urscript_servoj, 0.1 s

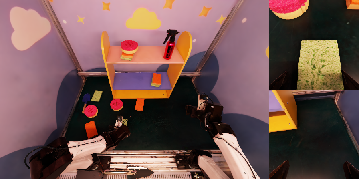R joints -7 50 37 -26 0 1, 288 -347 176, 78 -12 -62, -15 -99 0, 96. L joints -54 72 17 -3 -32 -36, 215 161 20, 69 -6 -72, -13 -99 -4, 90. Camera -54 62 799, 63 -1 -78, -1 -100 1
servoj([-0.1204, 0.8717, 0.6536, -0.4504, 0.0061, 0.0094]) # right
rq_move(4) # right
servoj([-0.9394, 1.2560, 0.3017, -0.0449, -0.5541, -0.6368]) # left
rq_move(21) # left

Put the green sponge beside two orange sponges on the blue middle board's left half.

rq_move(3) # right
servoj([-0.9390, 1.2753, 0.3025, 0.0130, -0.5183, -0.6167]) # left
rq_move(22) # left
